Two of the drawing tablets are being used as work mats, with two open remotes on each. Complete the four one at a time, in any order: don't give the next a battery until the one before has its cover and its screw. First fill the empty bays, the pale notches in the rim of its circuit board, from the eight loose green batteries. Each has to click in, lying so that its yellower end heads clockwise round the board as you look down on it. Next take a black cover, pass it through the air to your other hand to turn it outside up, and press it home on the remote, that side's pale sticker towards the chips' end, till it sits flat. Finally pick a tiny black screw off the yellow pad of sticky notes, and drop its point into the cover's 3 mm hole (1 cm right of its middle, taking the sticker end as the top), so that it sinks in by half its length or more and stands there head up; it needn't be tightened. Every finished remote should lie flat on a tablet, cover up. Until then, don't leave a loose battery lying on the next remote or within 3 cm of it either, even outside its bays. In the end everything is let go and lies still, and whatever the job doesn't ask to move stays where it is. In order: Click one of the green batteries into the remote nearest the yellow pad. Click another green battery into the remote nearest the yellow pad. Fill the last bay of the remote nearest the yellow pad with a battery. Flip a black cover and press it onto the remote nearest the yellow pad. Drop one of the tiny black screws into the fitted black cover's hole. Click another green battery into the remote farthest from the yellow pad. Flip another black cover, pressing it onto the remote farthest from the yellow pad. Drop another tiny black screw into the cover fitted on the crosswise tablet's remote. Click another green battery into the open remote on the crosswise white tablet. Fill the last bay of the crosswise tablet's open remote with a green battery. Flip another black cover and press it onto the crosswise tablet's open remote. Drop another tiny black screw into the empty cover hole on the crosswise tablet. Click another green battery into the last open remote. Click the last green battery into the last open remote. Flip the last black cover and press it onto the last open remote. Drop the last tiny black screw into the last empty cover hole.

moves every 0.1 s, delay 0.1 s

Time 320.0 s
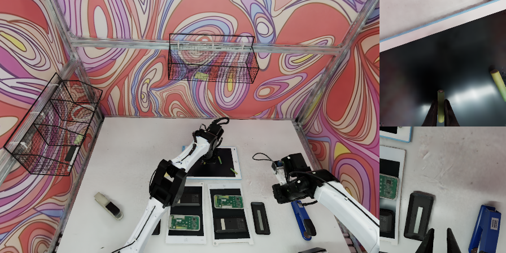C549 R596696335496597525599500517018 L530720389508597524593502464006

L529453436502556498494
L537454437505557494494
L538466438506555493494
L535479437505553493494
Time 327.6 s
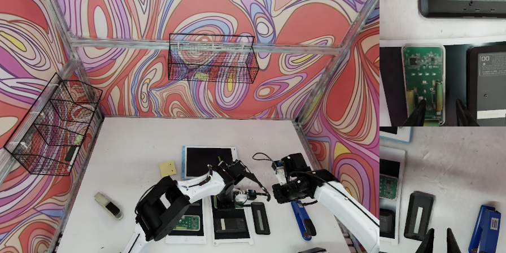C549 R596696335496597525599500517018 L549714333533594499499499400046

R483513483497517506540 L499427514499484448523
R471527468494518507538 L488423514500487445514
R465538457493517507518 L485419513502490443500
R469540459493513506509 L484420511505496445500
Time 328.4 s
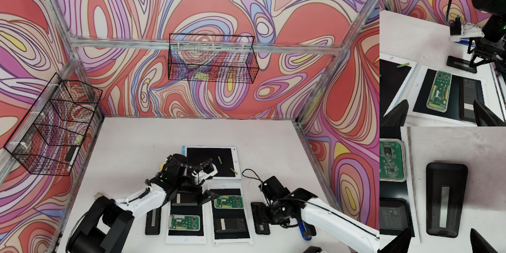C549 R583711318493599514600507499074 L532686341593535512518484403079

R498510497500504501500 L477441499518512469500
R499507498 L482453497517512476500
R500506497 L486467496515511483500
R501507496 L492481494511509489500
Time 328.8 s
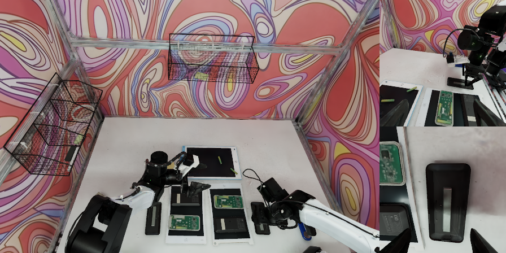C549 R582713318492598516599509494074 L524673344599507508508491401079

R501506495 L495488493508507493500
R501505495 L498491493506504495500
R501504497 L499494494504502497500
R501502499 L499495495503501498500
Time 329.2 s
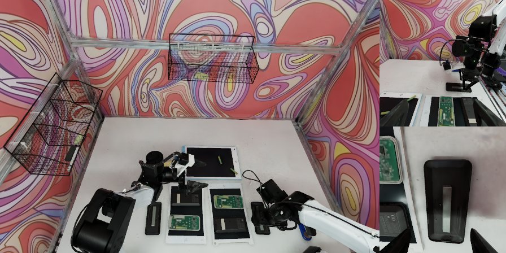C549 R582714317492599515599508494074 L523670344600499501501497400079

L499497496
L499498497
L499498498
L499498498
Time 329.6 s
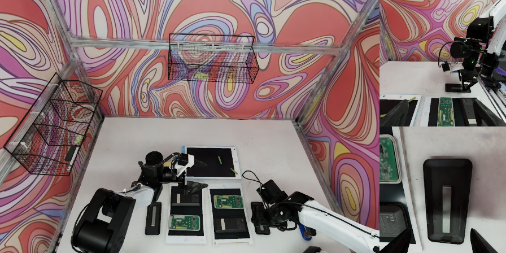C549 R582714317492599515599508494074 L523670343600499500500498400079

L499498499
L500498500
L500498500
hold
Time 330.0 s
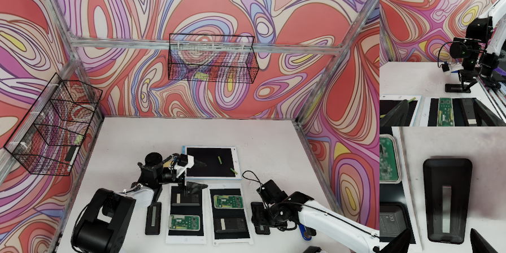C549 R582715317493599515599508494074 L523670343600498500500499400079

hold
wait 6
R501507497496499498500
R502515495492498495500
R503519494489498493500
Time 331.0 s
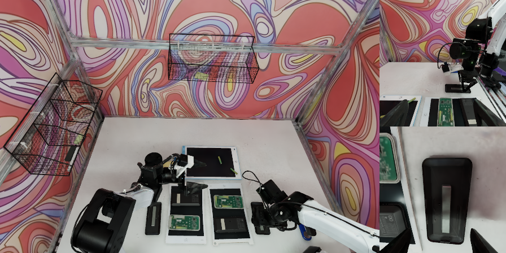C549 R582716317494599513600507494074 L523670343600498500500499400079

R502517495490498494500
R500508499494499497500
R497502503
R496498505
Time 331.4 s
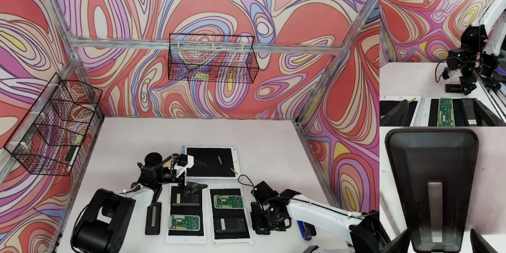C549 R584722314501600501600499494074 L523669343600498500500499400079

R496497505
R496497504
R496497504
R496497504
R497497504
R497498503
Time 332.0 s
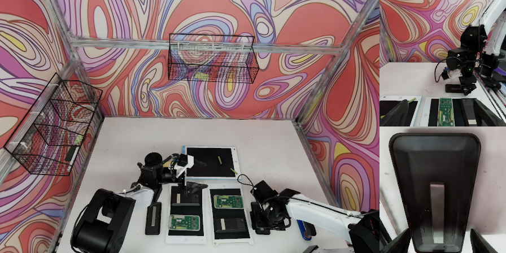C549 R583722314501600501600499495074 L523669343600498500500499400079

R498499501
hold
hold
hold
R500500500500500499460
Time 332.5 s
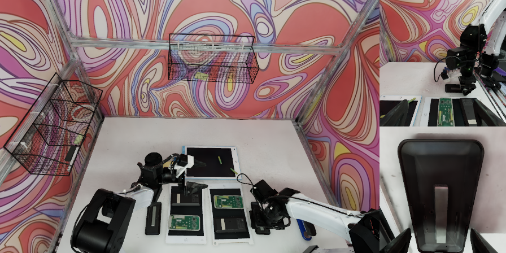C549 R583721315500600502600500495074 L523670343600498500500499400079

R500500500500500499460
R501500500500500499460
R501500500500500500460
R501500500500500500460
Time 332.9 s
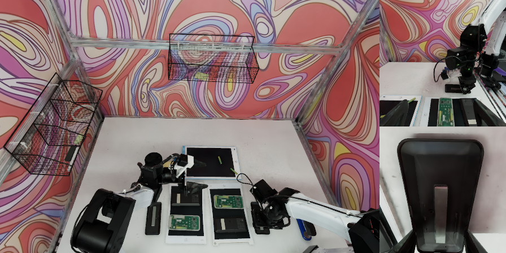C549 R583721315500600502600500495058 L523670343600498500500499400079

R498484502500496501490
R494468504501492503490
R473444516511486524490
R454429525520482545490
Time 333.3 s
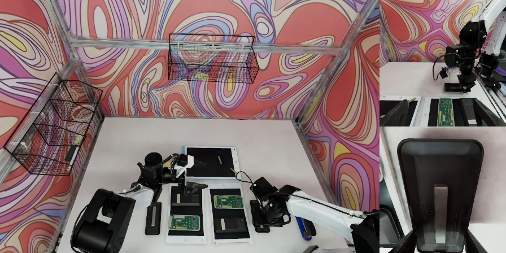C549 R581716317497600503600503499058 L523670343600498500500499400079

R450428528528476554490
R448432531534471554490
R449443530538467548490
R451450527541466544490
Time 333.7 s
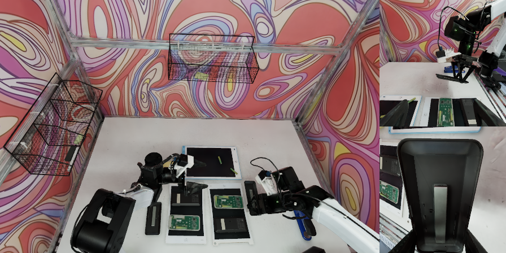C549 R570696327451583525587545521058 L523670343600498500500499400079

R454456522541467538490
R457455521543469534490
R461457519542472530490
R465460516541474527490
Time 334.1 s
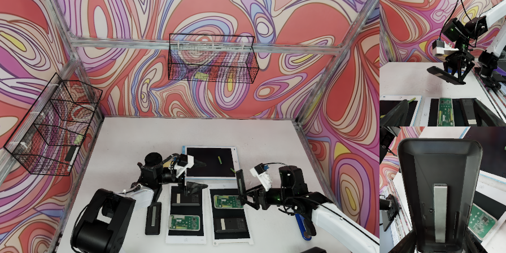C549 R559689334420552529558558557058 L523670343600498500500499400079

R468462513540476524490
R470463510540478522490
R472464507540479520490
R472466503540479518490
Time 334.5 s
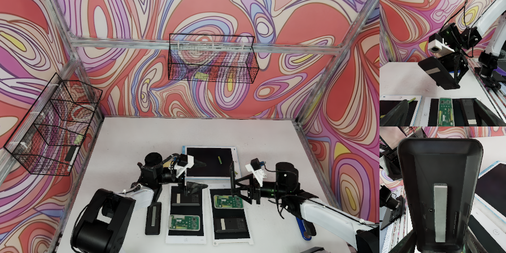C549 R550684340407527524535547581058 L523670343600498500500499400079

R471470502539479517490
R470473502538479516490
R468476503535481514490
R468476503532483512490
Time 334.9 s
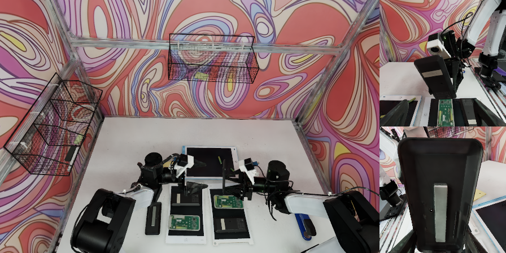C549 R541682343401510511514528595058 L523670343600498500500499400079

R472477499526488510490
R477480496519492507490
R486485495513495505490
R493488497509498504490
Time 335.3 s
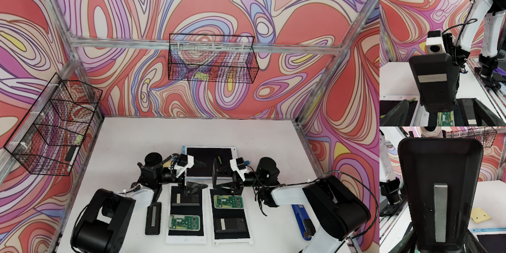C549 R532679344400502501501510600058 L523670343600498500500499400079

R498492499507499503490
R499494499505499502490
R499495499505499502490
R499495499504499502490
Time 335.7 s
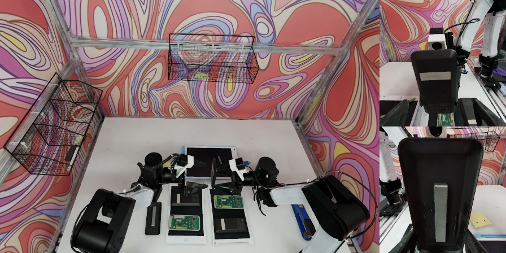C549 R531677344400500500500506600058 L523670343600498500500499400079

R499496499504499502490
R499497499503500501490
R499498499
R500499499
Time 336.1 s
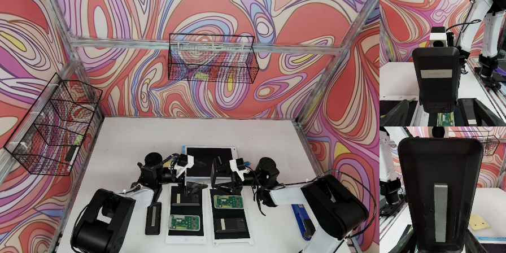C549 R531677344400499500500503600058 L523670343600498500500499400079

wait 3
L507500502
L514501504498500499500
L519501505
L523500506
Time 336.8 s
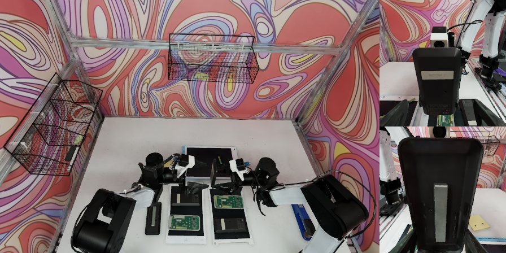C549 R531677343400499499499502600058 L524670343600498501501498400079

L518499507
L513498507
L508499507
L506500507
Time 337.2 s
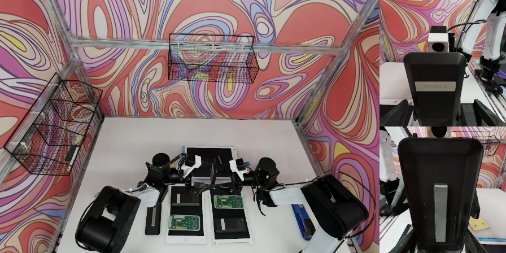C549 R531677343400499499499502600058 L529670343600498501500497400079

L505499506
L504499505
L504499505
L504499504
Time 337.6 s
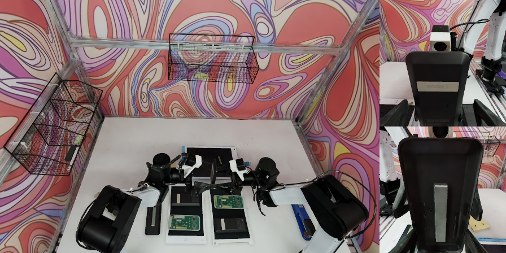C549 R531676343400499499499502600058 L529670343600498501501496400079

L503499504
L502500502
hold
hold
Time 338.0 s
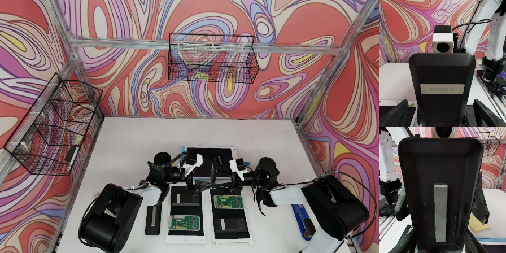C549 R531676343400499499499502600058 L530670344600497501501497400079

hold
hold
L500500500500500500460
L500500500500500500460
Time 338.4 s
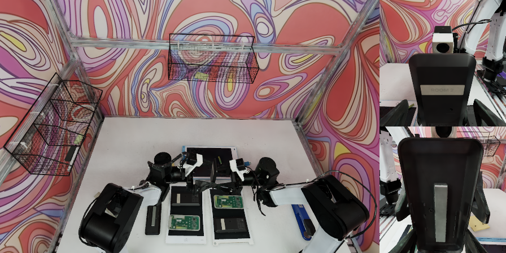C549 R531676343400499500500502600058 L530670344600497501501497400070

L500500500500500500460
L500500500500500500460
L500500500500500500460
L500500500500500500460
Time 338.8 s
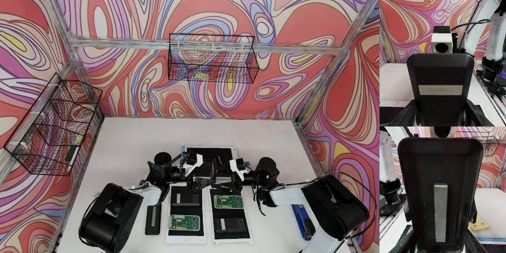C549 R531676344400499500500502600058 L530670344600497501501497400058

R500500499500499500523
R500500499500499500523
R503500499500499500520 L499500500
R506500500
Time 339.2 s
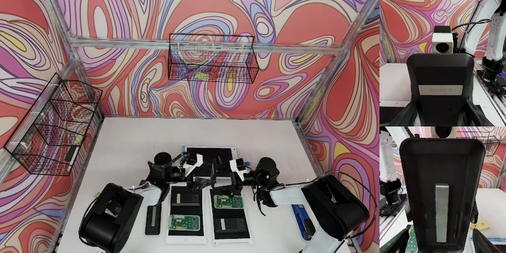C549 R531676343400499499499502600080 L530670344600497501501497400058

R514500500 L499502500499498503490
R522500501 L500504500498495506490
R532501500496506499500 L503510499495492511490
R537501499493511497500 L505512497493490515490
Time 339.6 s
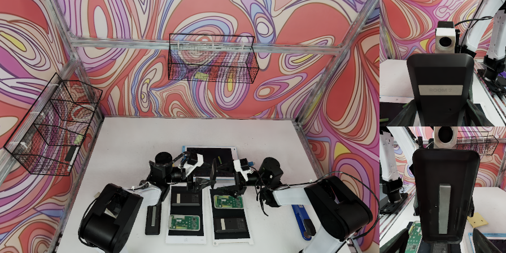C549 R536677343400499501501503600080 L530672345600501504504494400058

R541504497487516494500 L507518496491490520490
R542507499483519492500 L507525497490489524490
R539515501479521490500 L506532497490490529490
R537523501476522488500 L504538496490492533490
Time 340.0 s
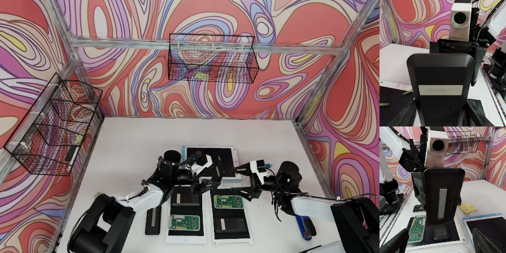C549 R550674341401503516516510598080 L534675344598518512514488402058

R534529501474521487500 L502540495492494537490
R534532499473521486500 L501543493493496540490
R535534498472522485500 L500550490493500544490
R536533496471523484500 L497557489493503548490
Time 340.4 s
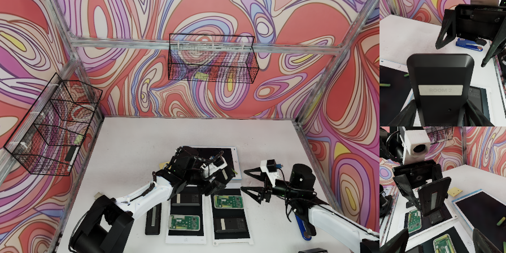C549 R561677341408518536539524589080 L540681344586548515523490403058

R540532495471525482500 L493559487494507552490
R542529495470526479500 L490556486495510554490
R548530494467529474500 L486552484496514554490
R553532491464531470500 L482549483496516554490
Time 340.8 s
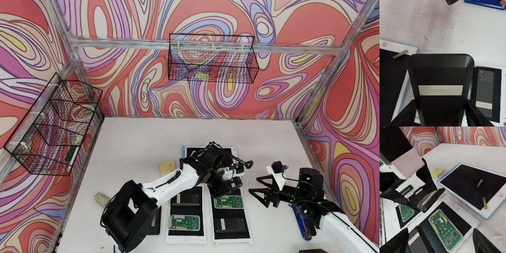C549 R572683340424542550564535568080 L546695344557582509520498402058

R557535487462532464500 L476541483495516548490
R560536483460532460500 L472533484495515543490
R553533483463527460500 L469521485495512533490
R545528483467521462500 L471513487495509526490
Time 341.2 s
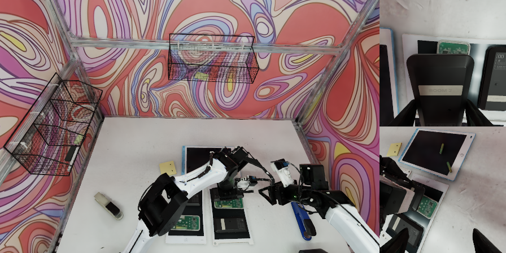C549 R586690339459578547590526536080 L548706343521598504505503400058

R534519485475515469500 L475506488496506518490
R526511489482511475500 L480503489496504512490
R518505493489508484500 L483503488496503508490
R512501496493505490500 L487503490495502506490
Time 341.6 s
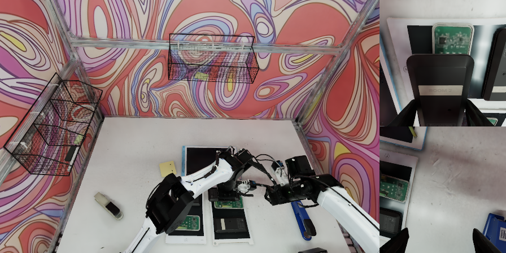C549 R594696335488595530598506520080 L545708342508600504500504400058

R508500498496504494500 L488503490495502506490
R504498500497502496500 L488503490495502506490
R502498501498502497500 L490502491496502505490
R501498502 L494502494497501503490
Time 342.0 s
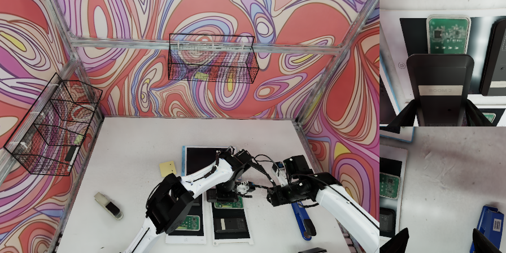C549 R596696334494596526598501518080 L543708341504600502499502400058

R501499502 L497502497
L499502498
hold
hold
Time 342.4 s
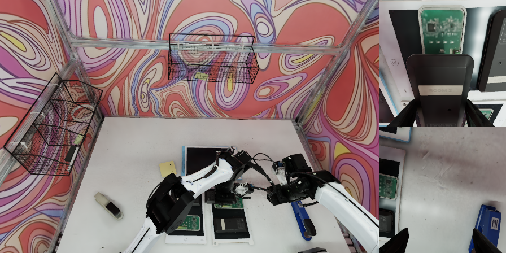C549 R596696335496597525599500516080 L542709340502600500498500400058

hold
hold
R514498501500506501500 L507502500
R529496502500513500500 L512505500
R543494502500519501500 L520508499501500499490
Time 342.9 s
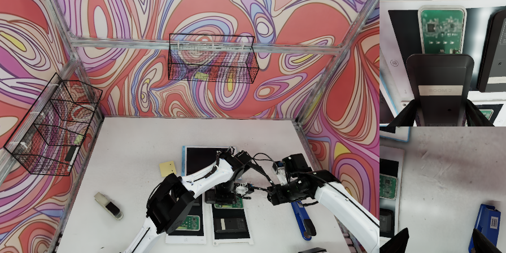C549 R598696335497597525599500513080 L542709340502600500498500400058

R548493502501521501500 L524510498
R537494500501516501500 L525511499501499498490
R525495500501511500500 L525511500501498498490
R511497499500505500500 L515511501500497498490
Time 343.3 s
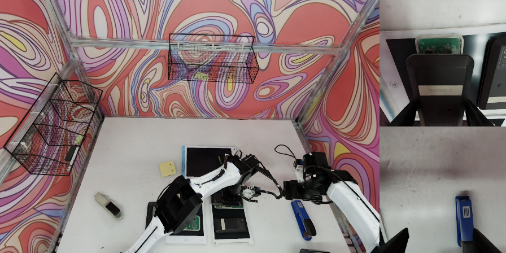C549 R613694335503597525599500489080 L550713339503600500495500400058

R505498500 L508509502500497499490
R502499499 L503507502500497499490
L503505503501497498490
L503504503501497498490
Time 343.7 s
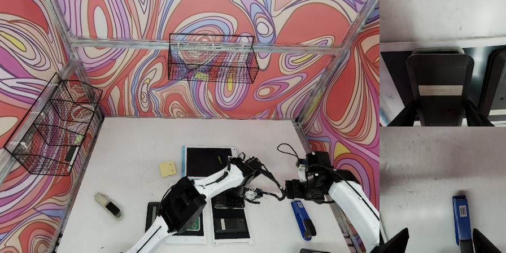C549 R614694335504597525599500488080 L552716339502600500496500400058

L502504502501497498490
L501504501
L500503501
hold
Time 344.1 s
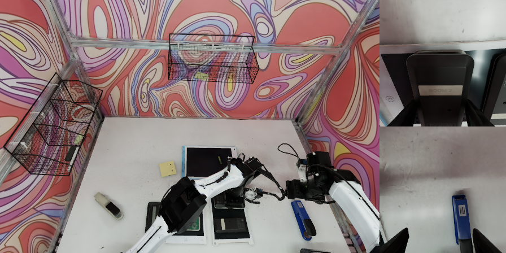C549 R614694335504597525599500487080 L552717339503600500496501400058

hold
L501499501
L501498501
L501497501
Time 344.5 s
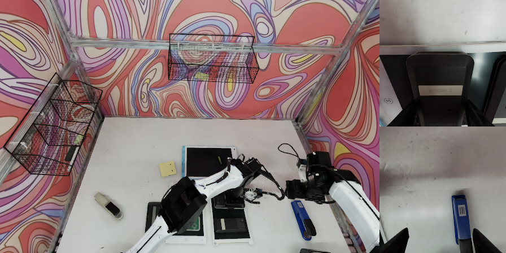C549 R615694335504597525599500487080 L552718339503600501498501400058

L500496501
L500497500
L500497500
L501497500
L501496500
L501496501
L501496501
L501496501
L501496500
L501496501
L501496501
L500496501
L501496500
L501497500
L500498500
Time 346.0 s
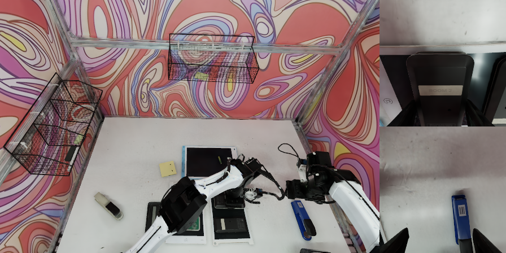C549 R615694335504597525599500487080 L553717339504600501498501400058

hold
hold
hold
hold
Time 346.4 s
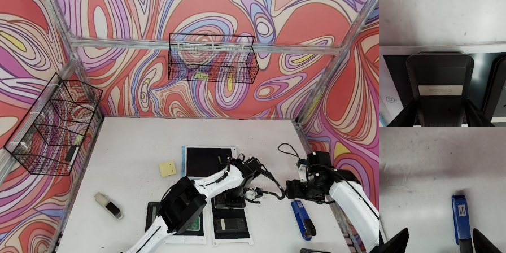C549 R615694335504597525599500487080 L553717339504600501498501400058

hold
L498504500499500502490
L497508499
L497509499498500503490
L497511499498500503490
L497513499498500503490
L497515498498501503490
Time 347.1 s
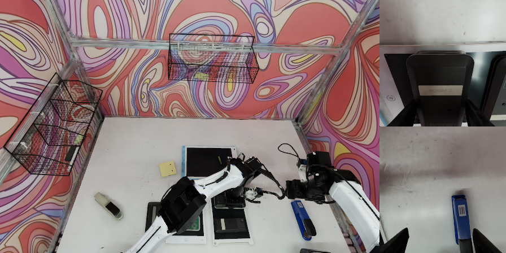C549 R615694335504597525599500487080 L553716339504600501498501400058

L495521496497501505490
L493527495496500506490
L488536492494500508490
L484546490492500511490
L478559484490501514490
L473567481488501517490
L474564481489500516490
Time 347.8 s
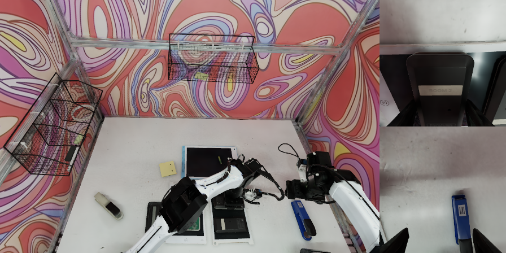C549 R615694335504597525599500487080 L552718338502600500498500400058

L474563481489500516490
L474563482489500516490
L474563482489501516490
L474563482489501516490
L474563482489501516490
L474563482489500516490
L474563482489500516490
L470568479488500517490
L467572477487500519490
L463578474486500521490
L460583472485500522490
L460583472485500522490
L461581473485500522490
L461581473485500522490
L461577473485500521490
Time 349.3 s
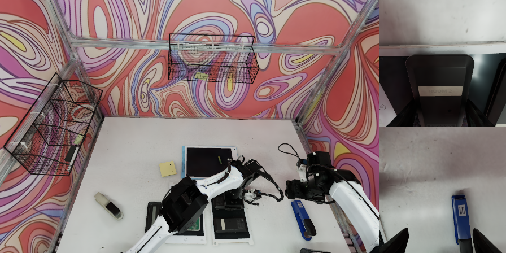C549 R615694335504597525599500487080 L552720338502600499498499400058

L460577472485500522490
L461577473485500521490
L461576473485500521490
L462576473485500521490
L462576473485500521490
L461576473485500521490
L476550483491500514490
L491522494496500506490
L495513496498500503490
L498503500499500501490
L498502499499500501517
L498502499499500501517
L498500499500500501516
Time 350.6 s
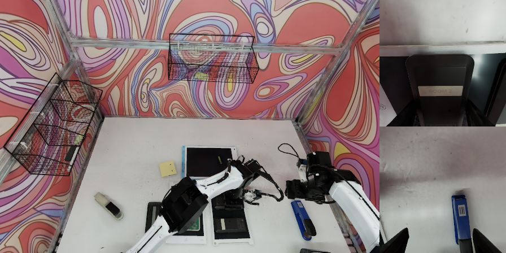C549 R615694335504597525599500487080 L552720338502600499498499400066

L499497499
L499492499501500499500
L499487500
L499481500502500497500
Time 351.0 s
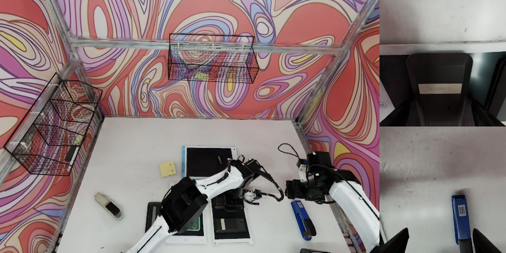C549 R615694335504597525599500487080 L552718338503600500498500400074

L498480499502500497500
R488499511508498498460 L486479499502488497500
R476497522516496497460 L474480497501476497500
R449499529521491497460 L451483497501466497500
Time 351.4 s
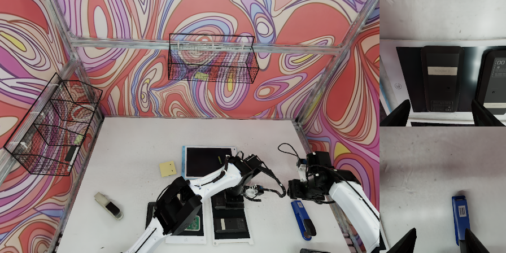C549 R613693336504596528599499488051 L551710338507600503502503400074

R432502533521489498478 L437484501503461495500
R421504536520488500487 L424487503504460495500
R419504538520490501500 L422489505505460494500
R419506538519492503500 L421493504506462495500
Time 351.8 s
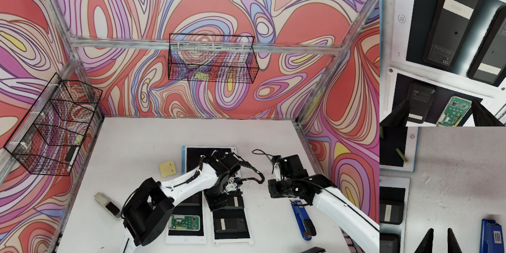C549 R590693343498589545600498509019 L528702334509599506537502407074

R418506537519492504500 L420496503505463495500
R417504538519492505500 L419498502505463496500
R414499541520491507500 L418498502505463497500
R411495543521491509500 L418499501505463497500
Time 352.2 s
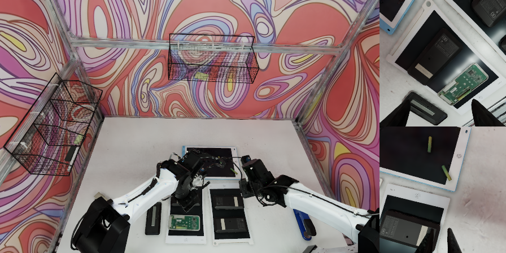C549 R564699350490583554597496524019 L500697333511598514570502429074

R409493542521491510500 L417500500504462497500
R409495539521490511500 L426502500503464497500
R409497537520489511500 L436504499502466497500
R409499536519488512500 L458507498501475498500
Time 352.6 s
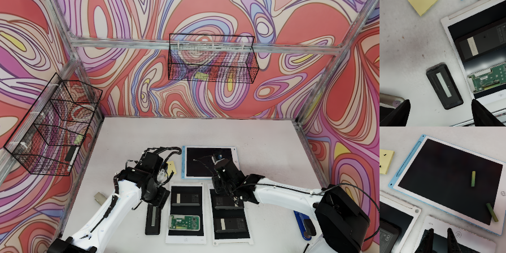C549 R537702360477574564593498536019 L473694333508597525593502464074

R407499535519486513500 L474510497499482499500
R407501533519485514500 L489510498498490499500
R406504530518484515500 L495510500498494500500
R418509524516485515500 L496510500498496500500
